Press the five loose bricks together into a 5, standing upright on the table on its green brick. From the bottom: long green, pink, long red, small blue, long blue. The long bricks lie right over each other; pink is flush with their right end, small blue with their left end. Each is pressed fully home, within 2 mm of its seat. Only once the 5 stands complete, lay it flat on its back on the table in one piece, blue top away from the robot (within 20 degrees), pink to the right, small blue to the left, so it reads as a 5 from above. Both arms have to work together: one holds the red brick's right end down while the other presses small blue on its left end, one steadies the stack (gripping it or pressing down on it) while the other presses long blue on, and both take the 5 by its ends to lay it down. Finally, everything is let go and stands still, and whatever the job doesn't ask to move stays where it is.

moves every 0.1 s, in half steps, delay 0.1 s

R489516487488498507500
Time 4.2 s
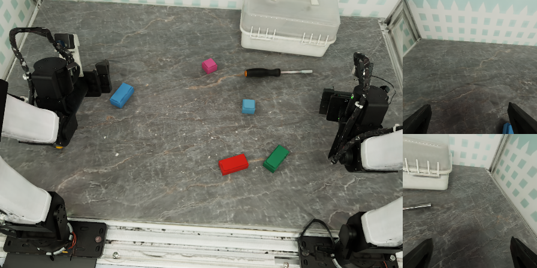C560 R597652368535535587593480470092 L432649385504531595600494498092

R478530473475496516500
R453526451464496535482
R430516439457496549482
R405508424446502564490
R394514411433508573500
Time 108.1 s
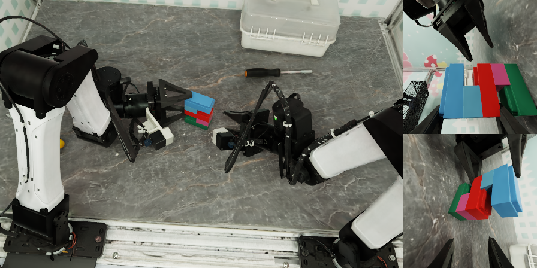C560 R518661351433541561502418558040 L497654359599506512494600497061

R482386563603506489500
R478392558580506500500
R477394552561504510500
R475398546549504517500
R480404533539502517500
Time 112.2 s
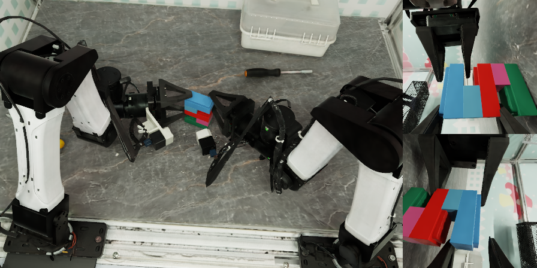C560 R509648358432510573493401508040 L497654359599506512494600498061

R485500485
R493500486
R501500488
R506500494
R508502495
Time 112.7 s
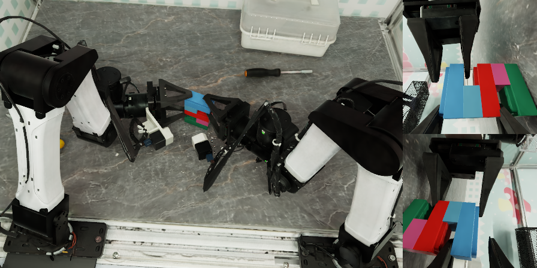C560 R506648355430510571493400507040 L497654359599506512494600498061

R508506493
R508506493
R508506493
R506504496
hold
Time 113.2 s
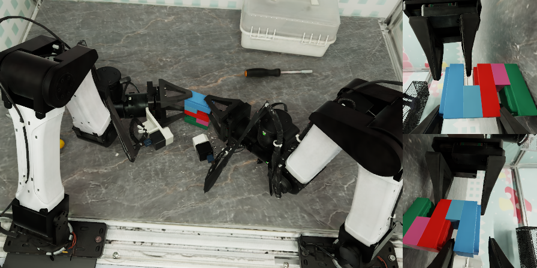C560 R507649355431511571493401508040 L497654359599506512494600498061

hold
R500496500
R500496500
hold
hold
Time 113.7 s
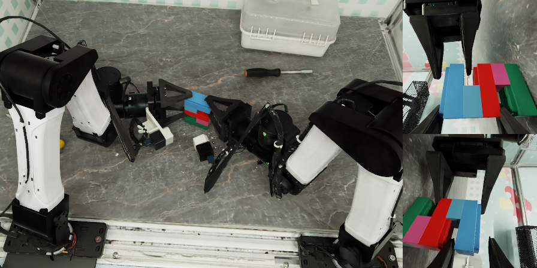C560 R507648355431511572493401508040 L497654359599506512494600498061

hold
hold
hold
R500500500500498500460
R500500500500498500460
R498496500502498502476 L500504500
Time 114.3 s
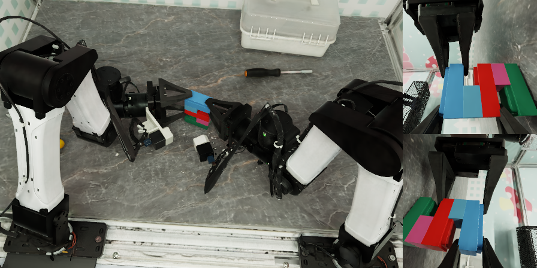C560 R508649354431511571492401508025 L497653359599506512494600498061

R498496498502498502476 L500504502
R498496500502498502476 L500504502
R498494500 L500500500
R498494500 L500496500
R498486500498498502490 L500488502496498502490
R498480502494496504490 L500482502494496502490
R500478506484494507490 L500480502484494507490
R501482508473492510490 L500482504475492510490
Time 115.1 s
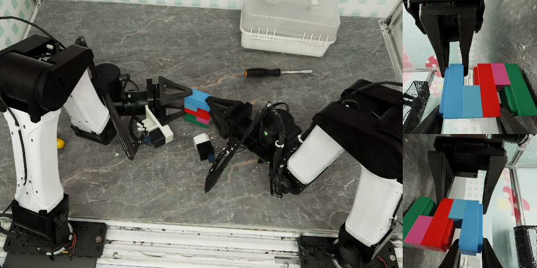C560 R508646354430509571494400507024 L497651359599507512494600497061

R501494514457490513490 L500494506463490515490
R503508518447490514490 L501508508453486519490
R503520520435488517490 L503518508441486522490
R505526520427486519490 L503524510434484525490
R505532520421486519490 L501528508428482525490
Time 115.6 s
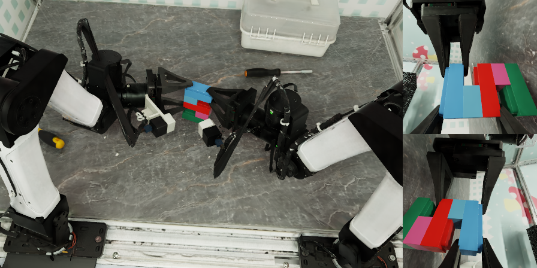C560 R508642357424516563502404526024 L496647361597517515487596476061

R503538516415484518490 L500532506424482525490
R503542512413484516490 L500536502420482526490
R503546510411484516490 L500538500417482524490
R501556508409482514490 L498544496417482524490
R496562504407482514490 L495550492415480524490
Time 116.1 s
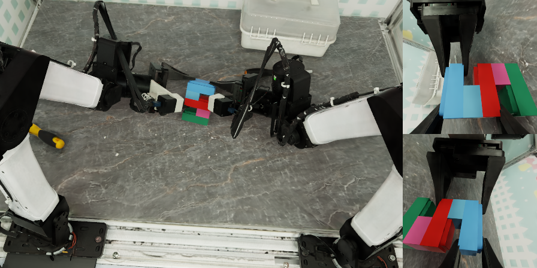C560 R509645363416529546508423563024 L497649363593535513481576438061

R496566498407482512490 L495552490413482522490
R498570494404482509490 L497556486413484518490
R499572490406484504490 L499558484415484516490
R497570486410484504490 L499556482419486514490
R499568482418486502490 L501552480425488511490
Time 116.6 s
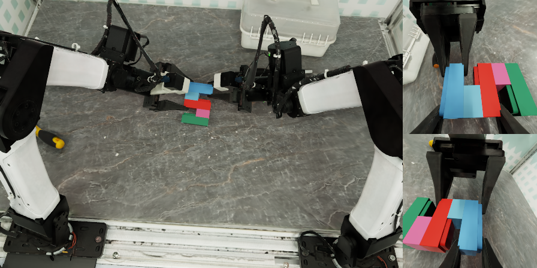C560 R508653367409537521505459591024 L496655365587548505484540410061

R499566480424486501490 L501552480430488507490
R500562478430488499490 L501548480436490504490
R500560476436488498490 L501546480442492502490
R502550478448492498490 L503538482454494501490
R504540476460494499490 L505530484466496500490
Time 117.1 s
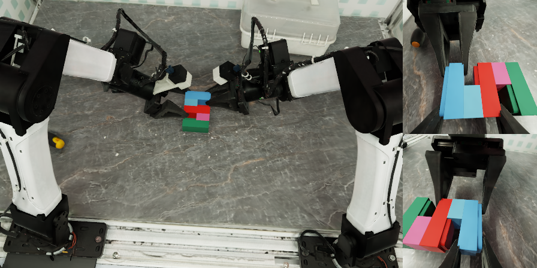C560 R507662368408539502498491600024 L495663364585552495490507401061

R504532478470496498490 L505524486476498500490
R507528479476498498490 L505522490482500499490
R505526482478498498490 L505518490484500499490
R505522484480498497490 L505516492486500499490
R505520484480498497490 L505512492486500499490
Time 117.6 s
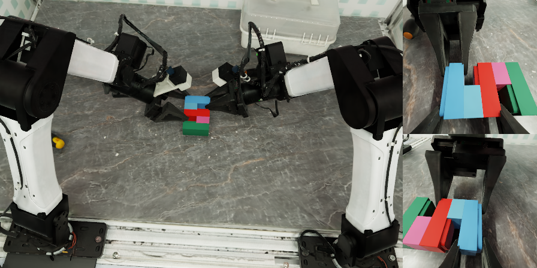C560 R507665367408539498497498600024 L495666363585552493491500400061

R505520484480498497490 L505512492488500499490
R505520484480498497490 L505512492488500499490
R505520484480498497490 L505512492488500499490
R505516484482498497490 L506510494490500499490
R505510488486498499490 L504504496494502500490
R505506490490498499490
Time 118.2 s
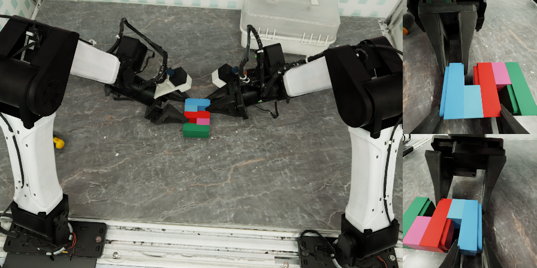C560 R507667366408539496497503600024 L495667362585551490492495400061

R503504492494498500490
R501506492
R501506492
R501506492
R502504494
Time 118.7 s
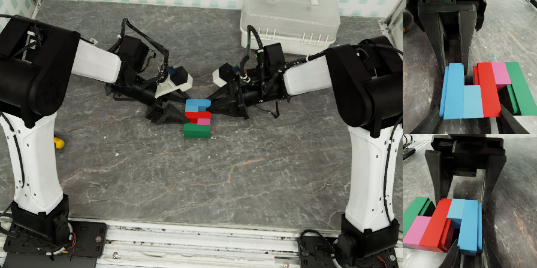C560 R508667366408539495496506600024 L496667361585551489492492401061

R502504494
R500504496
R500504496 L500500504
R500504496 L500500504
R500502496 L500498504
R500502496 L500498504
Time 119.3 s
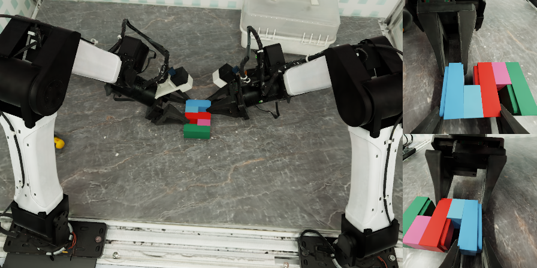C560 R508667366408539494496506600024 L496668361585551489491493401061

R500502496 L500498504
R500502496 L500498504
R500502496 L500498504
L500498504
L500498504
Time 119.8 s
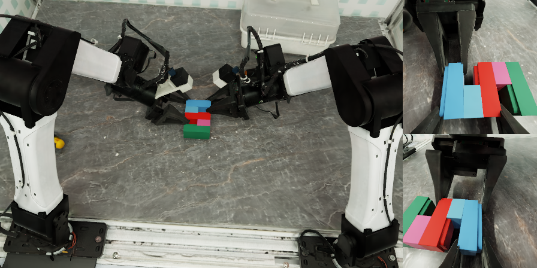C560 R508667366408539494496505600024 L496668361585552489491493401061

R500504496 L500500502500500500490
R500504496 L500504498
R500504496 L500504498
R500504498
R500504498498500500514 L500502500498500500514
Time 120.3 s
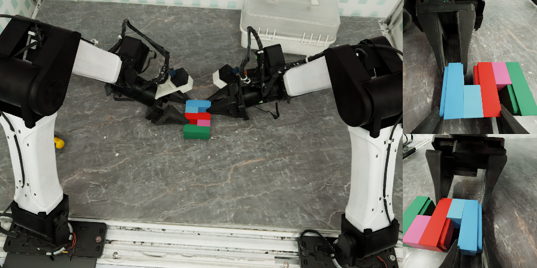C560 R508667366408539495496505600024 L496668361585552489491494401061

R500502498498500500507 L500502498498500500510
R500502498500500500506 L500502500498500500509
R499494510506500500500 L498504494490496503500
R499488514510502499500 L497506492486496503500
R497488516510500499500 L497506492486496503500
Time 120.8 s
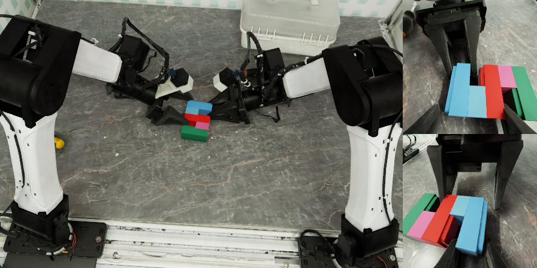C560 R508669363408539492496510599031 L496667362585552490489499401071

R497488514510500499500 L497506492488496503500
R497480516512500501500 L500498494492496501500
R497474516512502501500 L502488496498498500500
R497464516514502501500 L504476498504500498500
R495452518518502503500 L504464502508500495500
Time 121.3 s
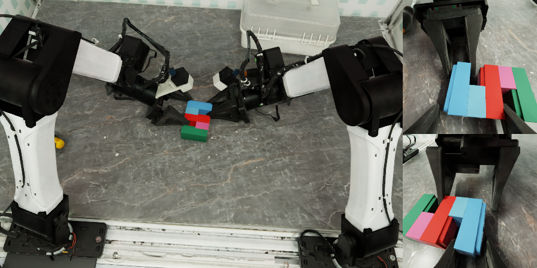C560 R508669364408539492495509599031 L496668362585552489491494401071

R495442518520502505500 L504452504512502495500
R495434520522502504500 L506440504516502493500
R513436517520502503500 L490438505516502495500
R531442514514502501500 L476440506512502495500
R547452513510502501500 L462452505510502497500
